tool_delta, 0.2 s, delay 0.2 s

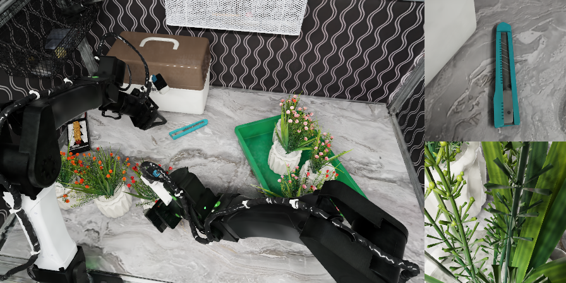R -136 645 317, -67 60 44, 56 1 83, 91. L -164 599 575, 59 72 37, 49 4 -87, 61. Camera 720, 0 79 62, 100 0 0

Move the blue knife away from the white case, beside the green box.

R506494517501508498459 L494512506493498498499
